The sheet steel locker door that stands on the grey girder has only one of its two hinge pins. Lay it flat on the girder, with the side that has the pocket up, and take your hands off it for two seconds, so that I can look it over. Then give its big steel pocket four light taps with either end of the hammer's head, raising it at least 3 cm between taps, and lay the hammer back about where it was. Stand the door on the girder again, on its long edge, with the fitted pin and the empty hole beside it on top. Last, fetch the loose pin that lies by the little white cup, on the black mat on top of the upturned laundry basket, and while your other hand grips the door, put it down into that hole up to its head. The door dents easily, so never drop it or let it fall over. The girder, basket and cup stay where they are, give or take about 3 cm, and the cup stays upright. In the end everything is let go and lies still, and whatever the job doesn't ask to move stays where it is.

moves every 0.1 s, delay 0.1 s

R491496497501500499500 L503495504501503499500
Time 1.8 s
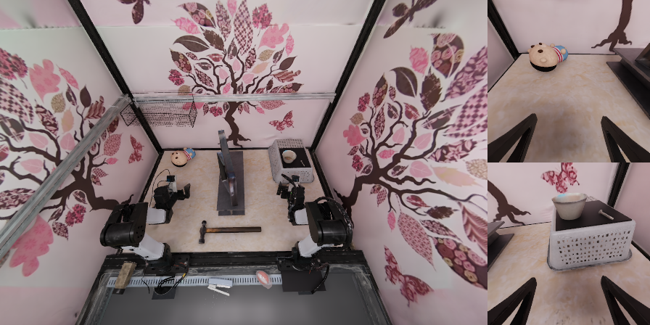C549 R561702377507535594600502492094 L407702386512535593599497488094

R483492494502501499500 L506490508502506498500
R472487489504501498490 L511482514504511497500
R469481487506503498490 L514474520507514497500
R469478486506506498494 L516470522508516496500
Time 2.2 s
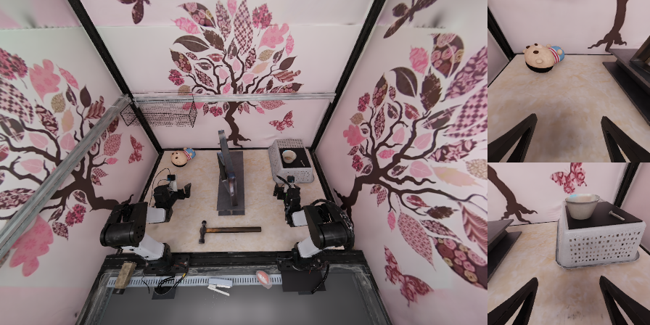C549 R553701375503533594600500496088 L409700388517534593598495483094

R483483489505507499500 L514478516505514497500
R485484489504509498492 L515480515504514497493
R483484488505509498493 L516479515505515497493
R473481486506507498500 L517476518506517496500
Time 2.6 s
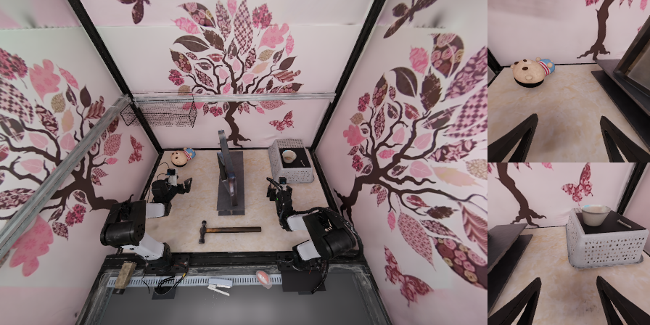C549 R542696371504529596600497496079 L413693393530527591595493471089

R482480491506507499500 L513479515505514497500
R485477490507508500493 L514478515505515497500
R482474487507508501493 L516477515506516497500
R473473483508506501500 L518474518506518496500
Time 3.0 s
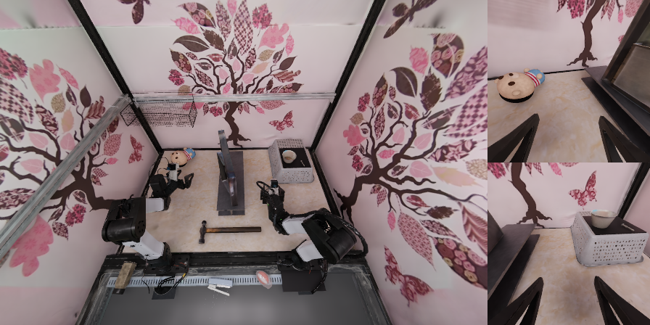C549 R533694367506525597600494496073 L417687398542522588591492459087

R483477489506506501500 L513480513505514497500
R487480486506506501500 L514479512505514497495
R485480481505505501500 L516478513505515496495
R477477475506503501500 L518474517506517495500
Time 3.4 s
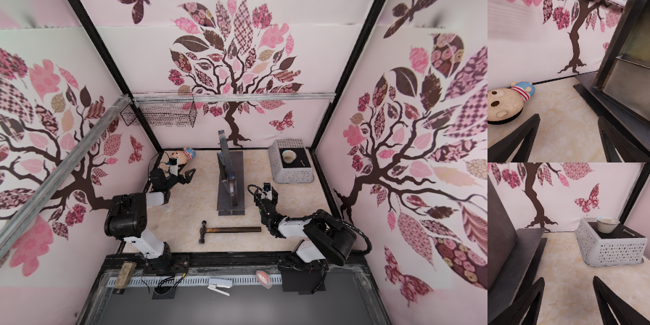C549 R524689362505520598600492496072 L421681402554516583584492446084

R476475473507502502495 L521472518507519495500
R480477471506502502495 L523473516506519495500
R481479470506502502500 L525473514506520495500
R479478470506500502500 L528471514507521494495
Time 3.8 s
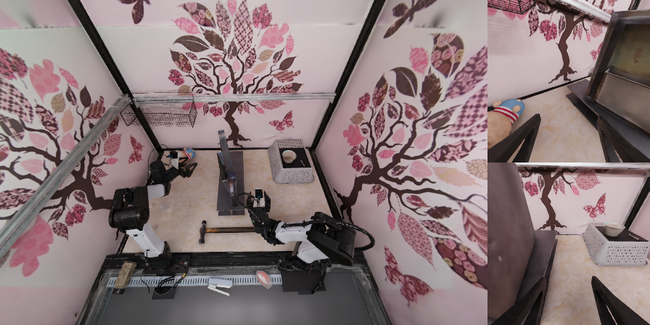C549 R515686354500516599600491501067 L425675408565510576576492436083

R477479472505500503500 L531471514507522494495
R479481476504500503500 L529474512507520495500
R474484483504497502500 L531472511508521495500
R469489488503494501500 L534470512509522494500
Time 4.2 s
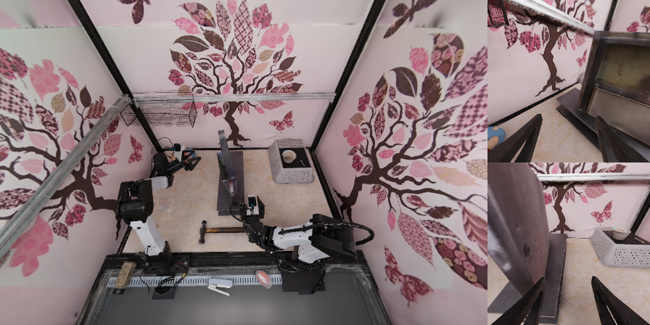C549 R504681343493510599599493508067 L434668414579501561561492421078

R473492493502495501500 L529474510508519495500
R469489494502492502500 L530475509507519495495
R466488495502491503500 L528476507507518496495
R464490494502489503500 L527476509507517496500
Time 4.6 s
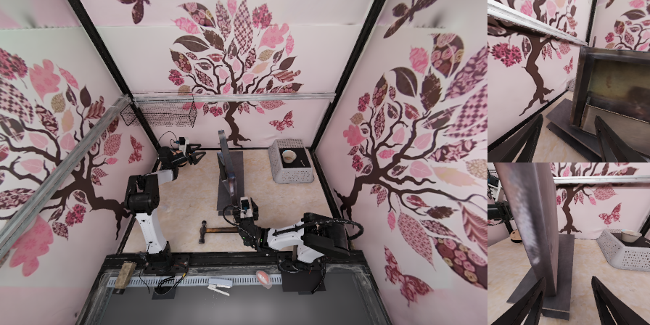C549 R496680341487509599599492514067 L443661419589493546545495411075

R473491495502492502500 L520484504505513497500
R484490497502495503500 L516487502504511497500
R491490499502497503500 L513488503503510498500
R493491499501498503500 L513488504504509498500
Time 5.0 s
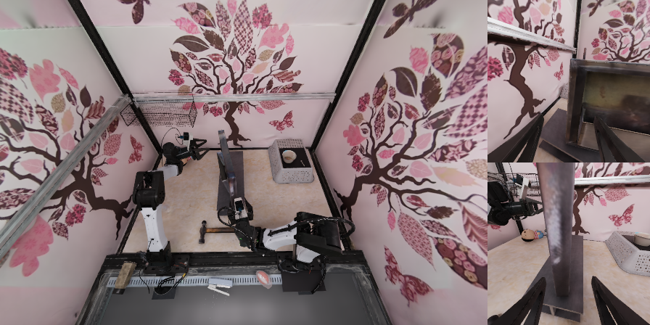C549 R490680340480508598597492521067 L450656421594487533533498406073

R494493499 L512489504503508498500
R495494499 L512492502502507498500
R495495499 L510494503502506499500
R497496499 L509494503501506499500
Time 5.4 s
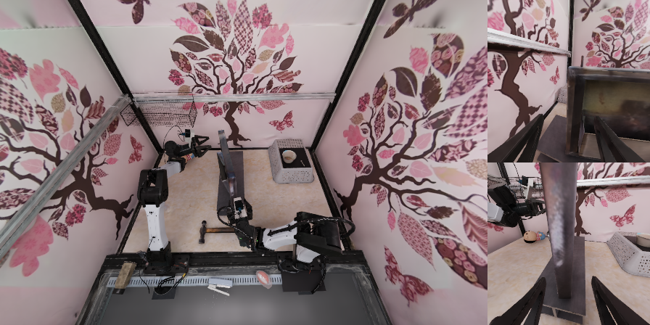C549 R489679340479508597597493522067 L453653422595485526527501404073

R498498499 L508494503502506499500
L508495503501505499500
L506498502500504499500
L504500501
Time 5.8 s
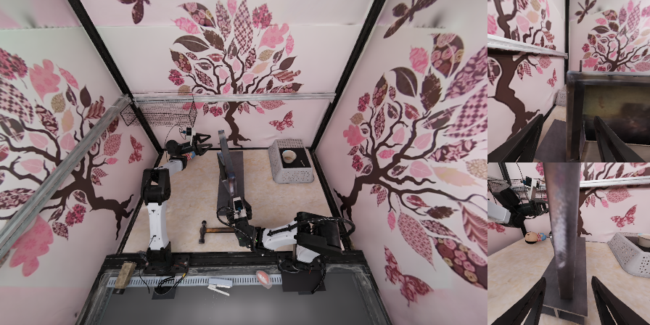C549 R489678340478507597597494522067 L455651423596483522523503403073

L502500501
L502501501
L501501502
L501501502
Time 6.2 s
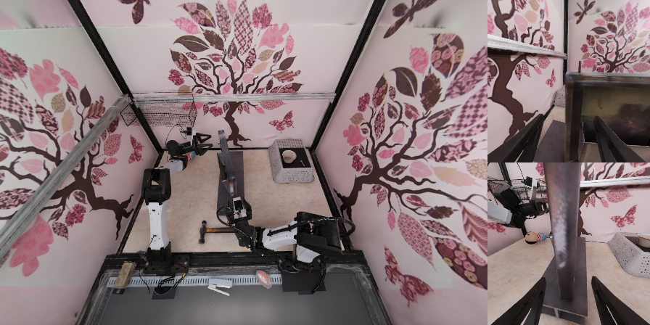C549 R489678340478507597597494522067 L456651423596483521521502402073

L501501502
hold
hold
hold
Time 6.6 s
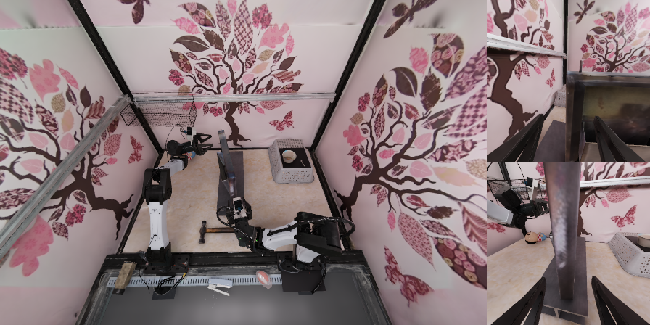C549 R489678340478507597597494522067 L456651423596483520521502402073

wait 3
R499500504 L507500501
R498500507 L514501502501500498500
R495501514 L523501504
R495501517 L525501506501499496500
R495501518 L521500508500498496500
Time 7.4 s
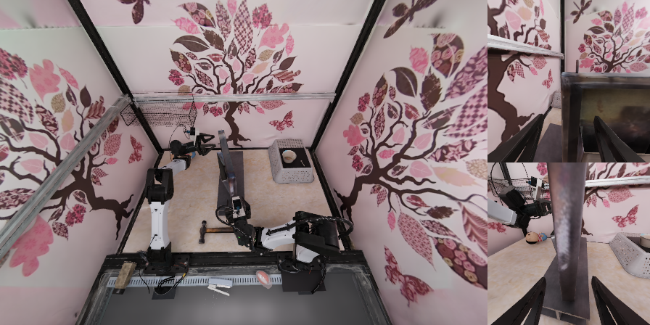C549 R487678341478507597597494523067 L462651422597482517517503402073

R496500513 L513498509500497496500
R496499511 L508497510500496497500
R496499511 L506497509500496498500
R497499511 L506497509500496498500
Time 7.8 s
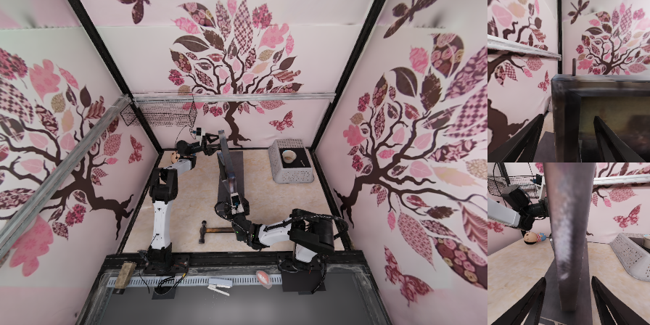C549 R486679345478508597597493523067 L468651423597480515516503401073

R497500511501501500500 L506499510499496498500
R498500510 L508500509499496498500
R498500510 L508501509499496498500
R499499510 L506501509499496498500
